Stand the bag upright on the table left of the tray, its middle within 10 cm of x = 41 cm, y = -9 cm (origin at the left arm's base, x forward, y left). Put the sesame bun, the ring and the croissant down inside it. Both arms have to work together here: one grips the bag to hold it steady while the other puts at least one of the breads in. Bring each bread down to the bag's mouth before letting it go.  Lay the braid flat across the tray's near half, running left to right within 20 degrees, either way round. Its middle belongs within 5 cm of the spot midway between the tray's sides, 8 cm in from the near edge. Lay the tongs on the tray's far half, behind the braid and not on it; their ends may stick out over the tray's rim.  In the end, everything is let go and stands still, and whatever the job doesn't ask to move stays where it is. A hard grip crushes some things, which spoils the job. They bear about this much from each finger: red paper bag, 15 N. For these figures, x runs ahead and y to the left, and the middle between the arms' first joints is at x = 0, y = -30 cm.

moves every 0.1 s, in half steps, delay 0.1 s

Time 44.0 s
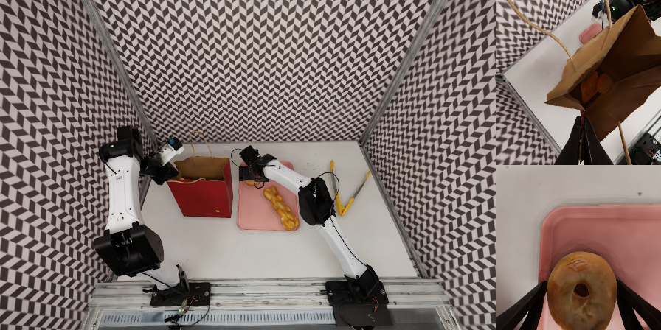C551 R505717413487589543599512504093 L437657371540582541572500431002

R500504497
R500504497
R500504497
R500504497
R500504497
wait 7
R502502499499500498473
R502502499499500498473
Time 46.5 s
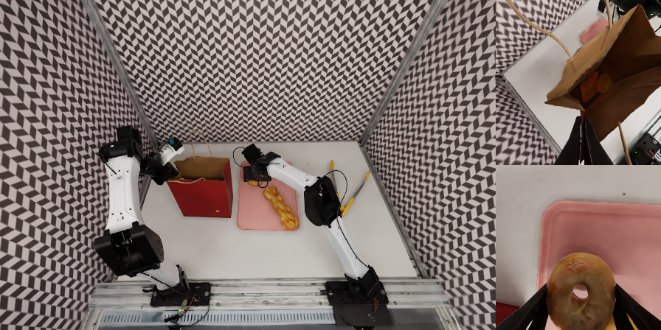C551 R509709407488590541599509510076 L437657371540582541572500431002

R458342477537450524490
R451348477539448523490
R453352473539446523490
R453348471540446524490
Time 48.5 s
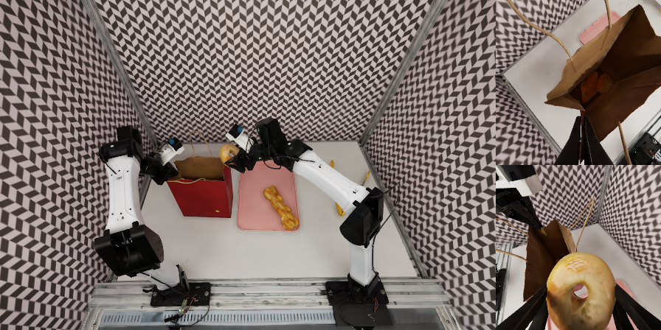C551 R480644384419550531536500593076 L437657371540582541572500431002

R431454468507476518490
R440450466508476519490
R442444469509476521490
R435452467509476521490
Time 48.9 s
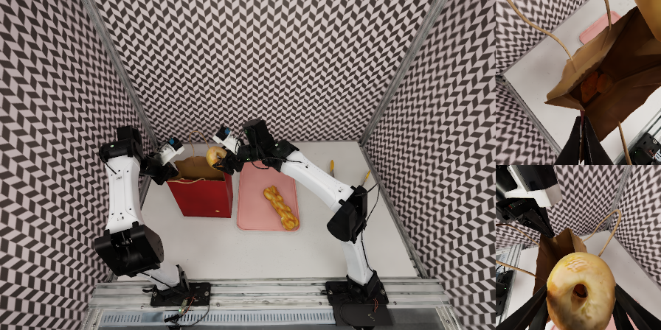C551 R469644382414546523526501596076 L437657371540582541572500431002

R444458468508478519490
R460466473507484512490
R473466478507488509490
R479464483506490508490
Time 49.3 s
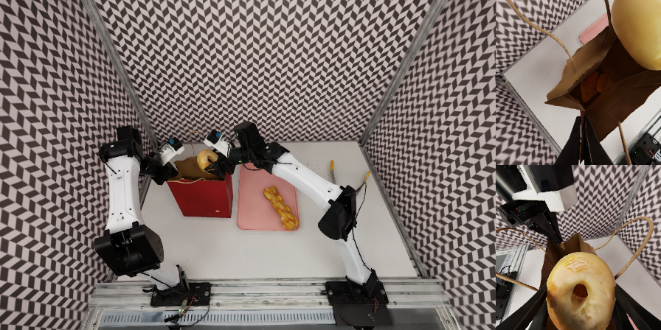C551 R461646379412544517520502598076 L437657371540582541572500431002

R482470481505492506490
R483476482504492505490
R488474482504494505490
R489476483504494505490
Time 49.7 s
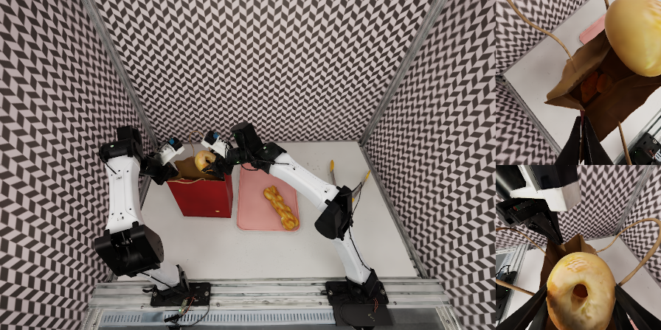C551 R460647379412545516518501598076 L437657371540582541572500431002

R490476485505494503490
R492474486505496503490
R491472489507496505519
R493468488505496506519
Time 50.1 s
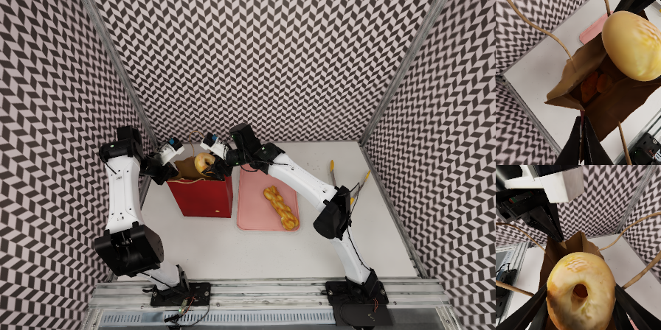C551 R459649378413547515517502598078 L437657371540582541572500431002

R493464491506496508513
R498464497506498508500
R498464497506498508500
R496464498506498508500
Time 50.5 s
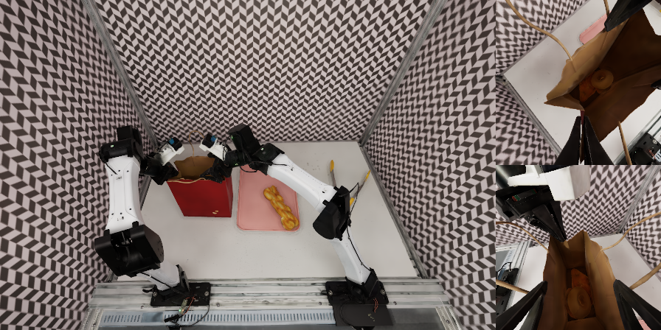C551 R459649377413547513516502599093 L437657371540582541572500431003

R496468498506498508500
R498478497504500505500
R498498497
R499502496
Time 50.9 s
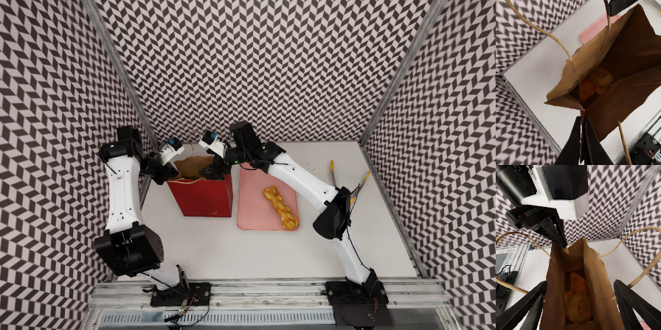C551 R458645378411544515516499599093 L437657371540582541572500431003

R499502496
R499502496
hold
hold
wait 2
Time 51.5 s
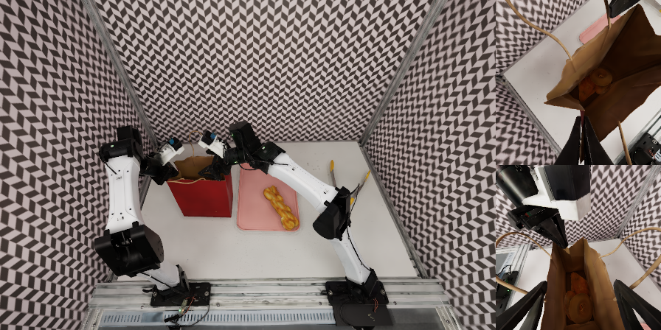C551 R458645377411543515516499599093 L437657371540582541572500431003

hold
R530494496499504498500
R559488491498506494500
R558478492499506496500
R569456491503508498500
R579452490506510498500
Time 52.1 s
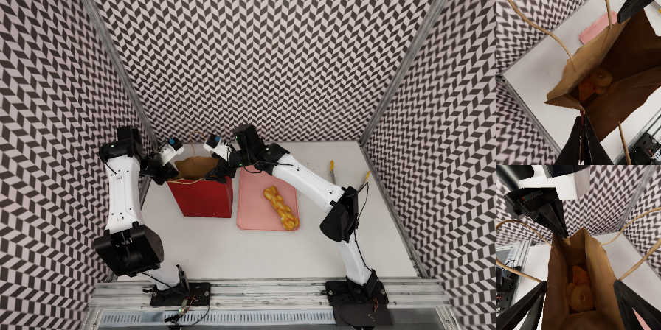C551 R463647375413547515518502598093 L437657370540582540572499430003

R597460489503512495500
R579464496505510496500
R579480496501512492487
R582502494496516485487
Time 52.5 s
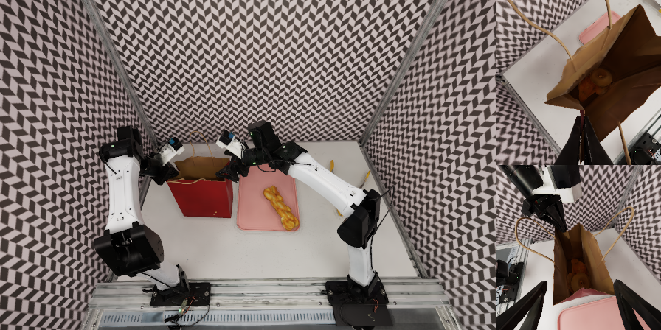C551 R475642374415549520523501597091 L437657370540582540572499430003

R578518492491518482493
R578528492488522479500
R579538493484528477500
R566536496487524480500
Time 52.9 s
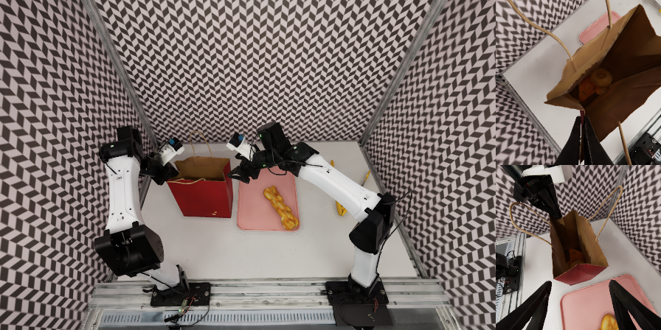C551 R485646373421557524531503595081 L437657370540582540572499430003

R567544498483528478500 L500498503500500500513
R568548499483530478500 L500498503500500500512
R564544497484528480500 L501494504504502499507
R569548496483530478500 L499476506509494495500
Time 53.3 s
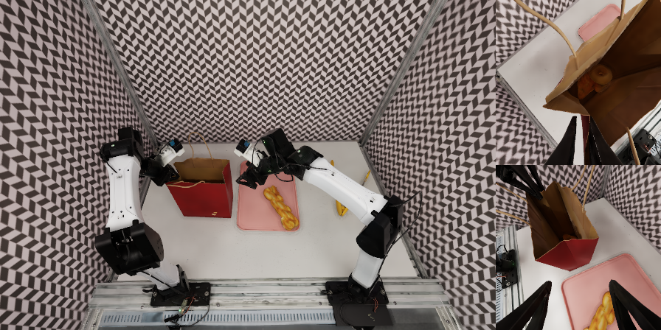C551 R493655372432568527542506591081 L437659369539584537572497431014

R572548497483532478500 L498468501509488493500
R566542496482530481500 L497466500511486491500
R569546496481532479500 L491456492516482488500
R570550495483532478500 L486446486520478484500
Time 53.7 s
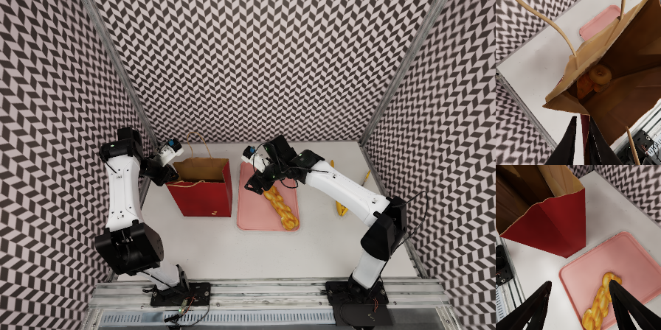C551 R501664371443577529554508584081 L436659369538584538575495434014

R565544494484528480500 L489444486523480484500
R569548493483530478500 L486438483530480483500
R572548494481532477500 L483438478535478480500
R566546493484530480500 L482442481535482483500
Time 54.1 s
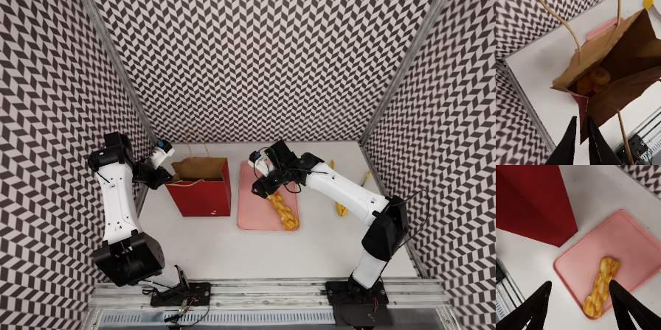C551 R509673371455585528564509576081 L432655365538580546582494443014

R569550491481530477500 L476438473536480484500
R574556490481532477500 L469438468537480486500
R567548490483528478500 L472444471536482487500
R567552490481530477500 L471446464537482491500
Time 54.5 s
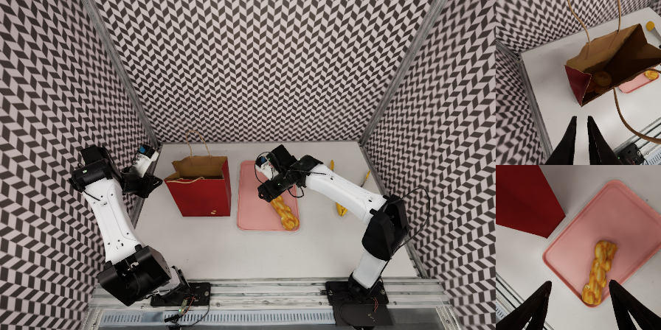C551 R518682370468591526574508567081 L425651359535573559589493456014

R562548491483528478500 L473448463536486494500
R559554491483526478500 L466452461533486497500
R554552490482522481500 L479456471530492499500
R549550491482520481500 L498462484524502498540
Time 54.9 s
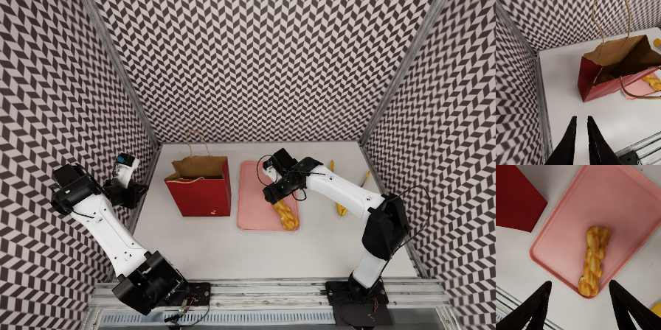C551 R525687369478595523582505557081 L417648352528566570595493469014

R545544492483520482500 L509468495520506499540
R544542491485518481500 L512468498517508502540
R541540490486516483500 L508468501517506502540
R538536490488514484500 L507468502515506503531
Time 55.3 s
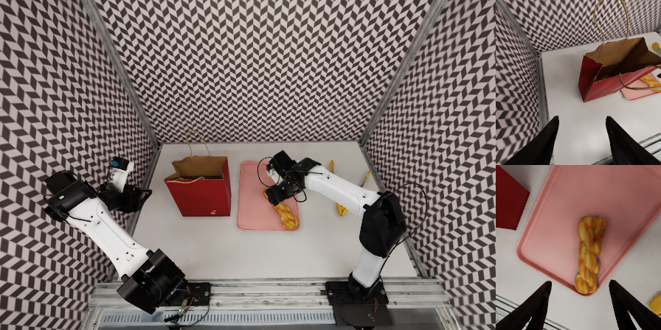C551 R529692369484597520586503551081 L416647350529564572595492469073

R535532490486512486500 L505468503517506505511
R535530490487512487500 L504468505517504505500
R535530490487512487500 L501468504518504503500
R534530488489512486500 L501468504517504502500
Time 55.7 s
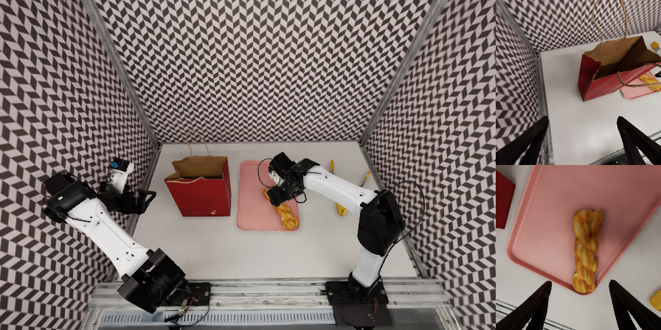C551 R532695369488598518588502548081 L416647349529564571595492468093

R530526489490510487500 L502468506515504503500
R525522490491508489500 L505468509515504503500
R522518490490506490500 L505466509517504505500
R521516491491504492500 L505466509517504505500
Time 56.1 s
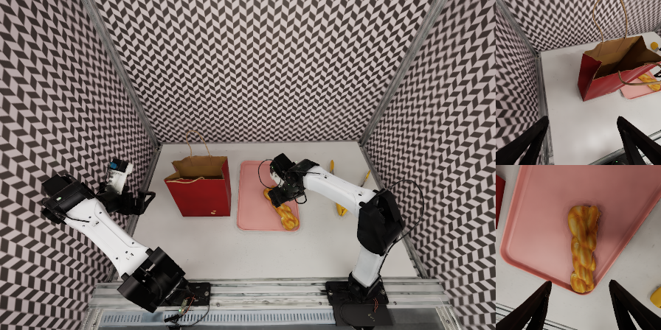C551 R533696368490598517589501545081 L416647348529564571595492468093

R521516491491504492500 L505466509517504505500
R521514491491504492500 L503468507514504504500
R518512493494504492500 L502474506512502506500
R512508493495502494500 L500484503508500504500
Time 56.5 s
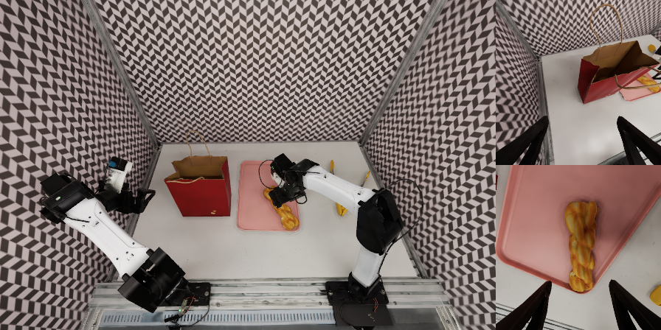C551 R535697368492599515590500544081 L416645349530560574594494467093

R506504495 L500494500
R503500498
hold
L500504500
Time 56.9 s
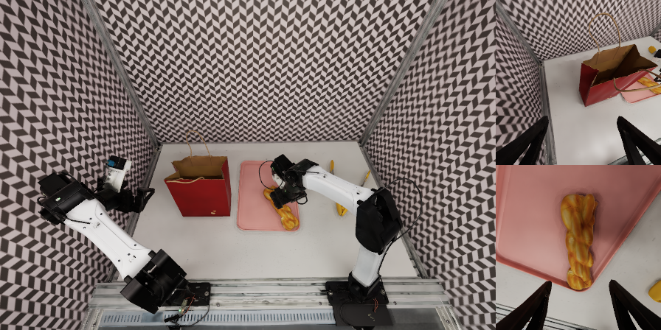C551 R536698367495599513590499544081 L417643350529558576594496466093

L500504500
L500504500
L502504499
L502504499
L500504500
L500506500
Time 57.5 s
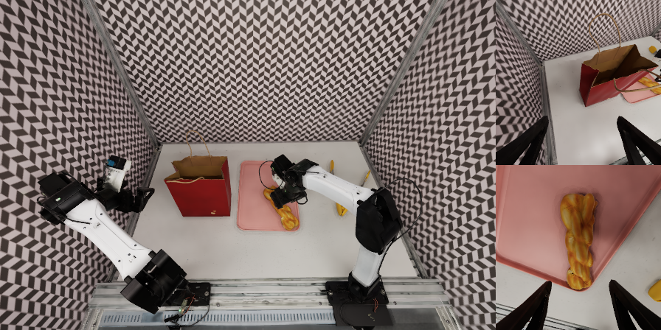C551 R536698367495599513590499544081 L416642350529558576594497466093

L500506500
L500504500
hold
hold
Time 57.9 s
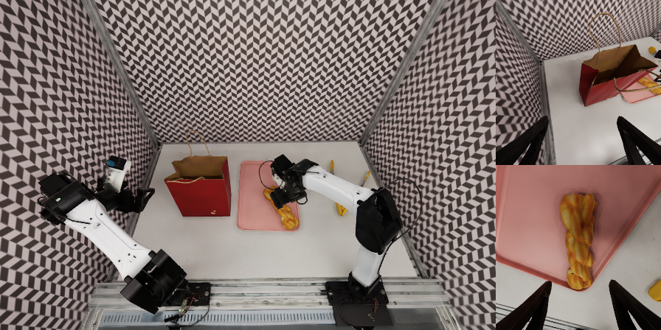C551 R536698367495599513590499544081 L417643350529558576594496467093

hold
R496524508501502502500
R493546513
R492568516
R492570516501504502500
R491558517
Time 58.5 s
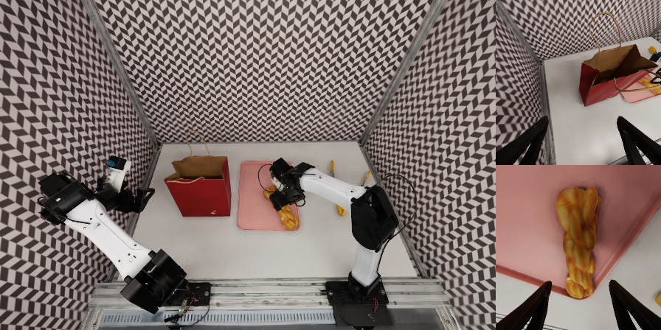C551 R536706367496599512590499543081 L416643350529558576594496467093

R489538519505502503500
R489530519505502503500
R491526515
R496526511
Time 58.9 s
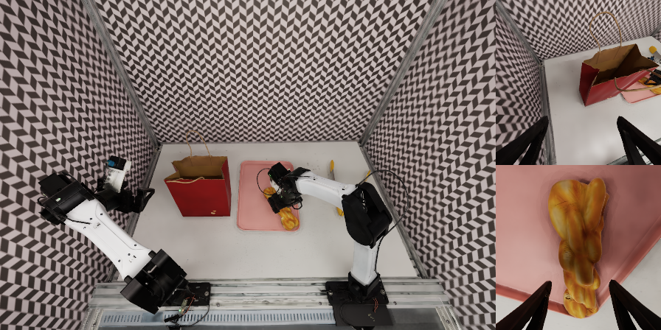C551 R535713369495599513591499542081 L416643350529559576594496467093

R499524508
R498522507
R499516506
R498518504
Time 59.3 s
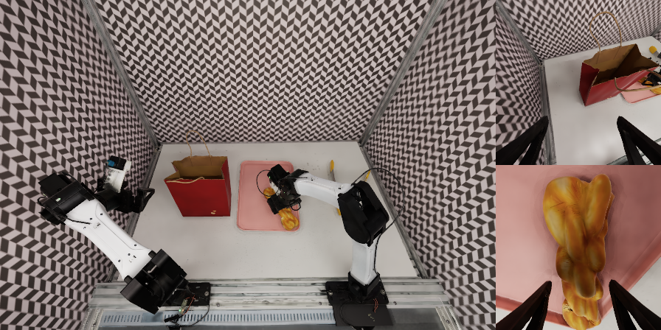C551 R535716370495599513591499542081 L416643350529559576594496467093

R499518506
R498518504
R500514503
R501508502
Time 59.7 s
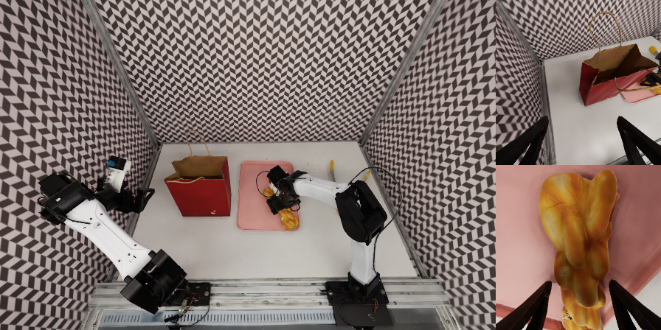C551 R534718371495599513591499542081 L416643350529559576594496467093

R501506502
R503504500
R503504500
R503504500
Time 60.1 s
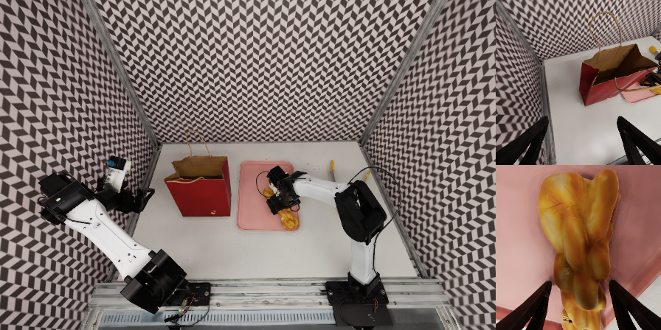C551 R534718371495599514591499542081 L416643350529559576594496467093

hold
hold
hold
hold
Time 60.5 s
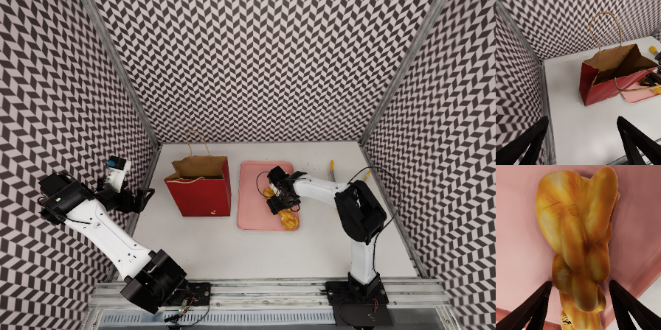C551 R535719371495599514591499542081 L416643350529559576594496467093

R500500500500500500460
R499500498500500500460
R499500498500500500475
R499500498500500500486
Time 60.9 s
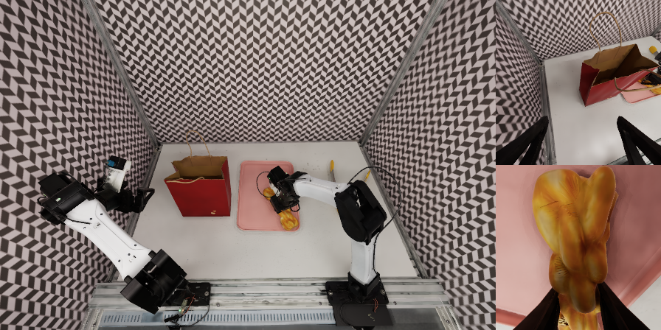C551 R535719371495599514591499542051 L416643350529559576594496467093

R499500498500500500486
R499500498500500500486
R496474498
R495448497
R488444494500486500490
R479444496502472503490
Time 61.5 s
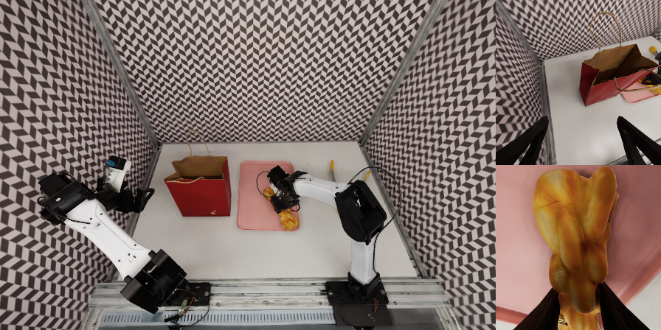C551 R535718371496599513591498541051 L416643350529559576594496467093

R474456493502456503490
R473460491504446505490
R468462492505440506490
R465464492503438507490
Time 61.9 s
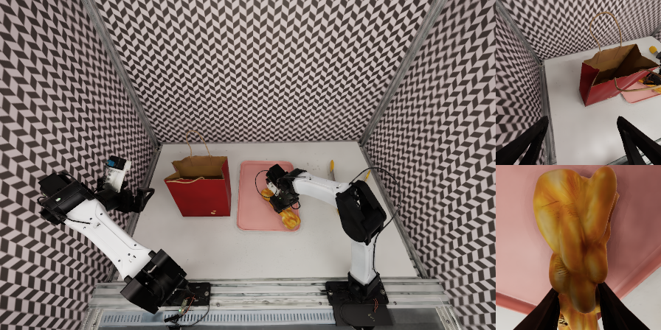C551 R534716370496599511583497555051 L416643350529559576594496467093

R461464493503436510490
R458464492503436510490
R457468491503436510490
R457474488502436509490
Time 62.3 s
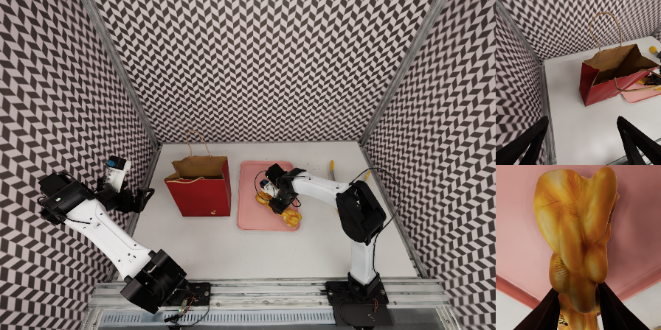C551 R530715369493599510566497575051 L416643350529559576594496467093

R458478485501434507490
R459482484498434507490
R459488484498434507490
R463492483497436505490
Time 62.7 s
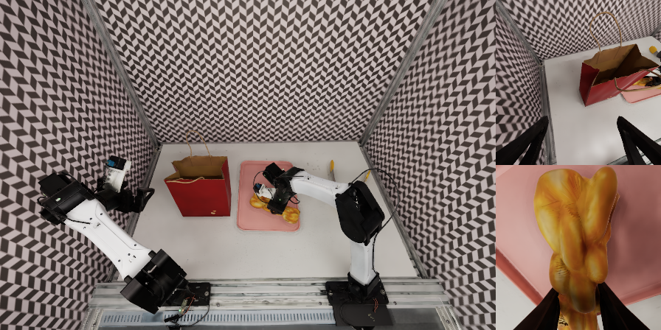C551 R525713368489599508542497591051 L416643350529559576594496467093

R465494482497436505490
R466494483497436505490
R470500485498450507490
R473504486496466508490
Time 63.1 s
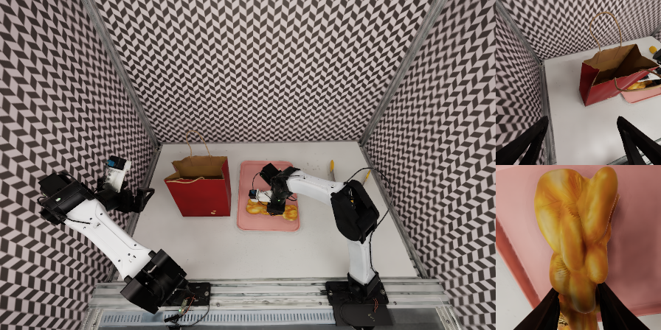C551 R522715366489599504517498599051 L416643350529559576594496467093

R476506486496480508490
R477510487496486508490
R477510487496490508490
R482514487495490507490
